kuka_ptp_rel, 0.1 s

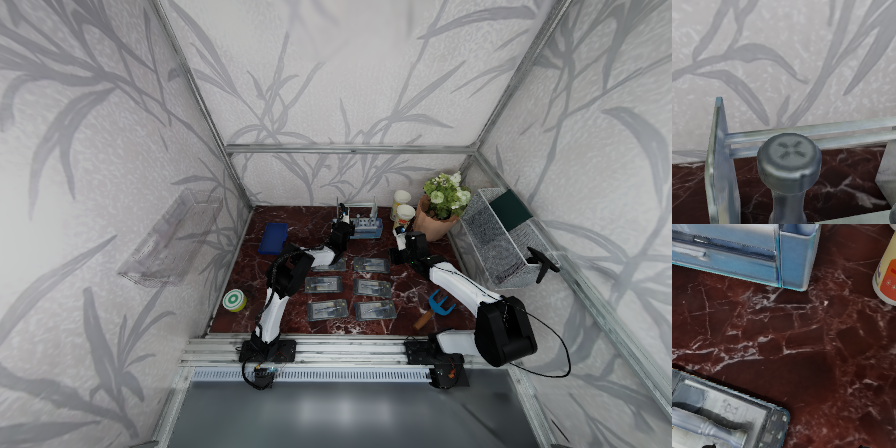R joints 15 79 46 -13 0 0, 364 -202 134, 68 19 -71, 27 -96 0, 59. L joints -37 125 76 40 -28 -4, 528 12 166, 98 -15 -13, -15 -99 0, 14. Camera -111 53 895, 63 1 -77, 1 -100 0

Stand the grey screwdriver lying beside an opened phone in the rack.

R: GRIP(59.6)
L: PTP_REL {A1 0.11, A2 0.20, A3 -0.23, A4 0.47, A5 0.10, A6 0.02}
L: GRIP(8.0)
